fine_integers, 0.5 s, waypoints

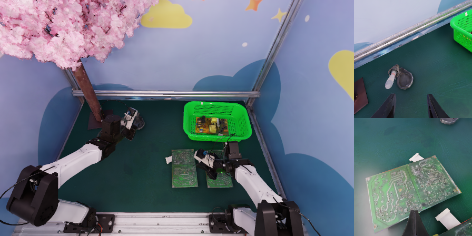R 223 -167 97, 27 74 -62, 94 -35 0, 0. L 410 153 185, 85 -29 -45, -42 -88 -22, 45. Camera -125 -54 879, 63 -1 -77, 0 -100 1
22315,-16694,9741,-20105,-14030,-9735,0,40959,15338,18503,25245,-7514,16268,4479

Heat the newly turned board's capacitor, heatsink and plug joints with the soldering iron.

22319,-16693,9777,-20100,-14038,-9755,0,44544,18947,16773,27870,-2494,13296,4130
